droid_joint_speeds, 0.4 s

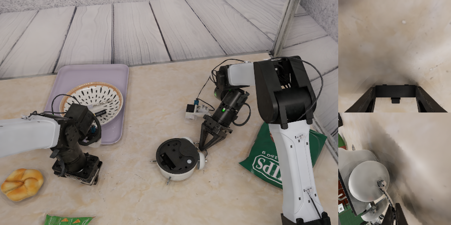R joints 4 138 98 -81 -39 -41, 327 -174 21, -44 61 -66, 34 -56 -75, 5. L joints -25 104 58 -41 0 1, 284 172 15, 6 -3 -100, -45 -89 0, 55. Camera -123 0 718, 65 -10 -75, -16 -99 0

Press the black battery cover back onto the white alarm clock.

[0.00, 0.00, 0.00, 0.00, 0.00, 0.00, 0.99, 0.00, -0.17, 0.26, -0.44, 0.00, 0.00, 0.42]
